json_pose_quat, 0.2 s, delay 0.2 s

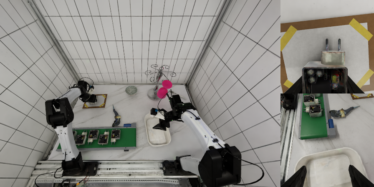R 234 -157 178, 5 71 -71, 100 -9 -2, 77. L 505 373 38, 31 -4 -95, -7 -100 1, 59. Camera -54 -65 800, 65 0 -76, 0 -100 0
{"right": {"position": [0.234, -0.157, 0.178], "rotation": [0.264, -0.684, -0.621, -0.277], "gripper": 0.077}, "left": {"position": [0.505, 0.373, 0.038], "rotation": [0.012, 0.987, -0.035, 0.156], "gripper": 0.059}}

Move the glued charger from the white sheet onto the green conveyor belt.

{"right": {"rotation": [0.263, -0.684, -0.621, -0.276], "gripper": 0.078}, "left": {"position": [0.470, 0.334, 0.104], "rotation": [0.006, 0.983, -0.033, 0.180], "gripper": 0.045}}
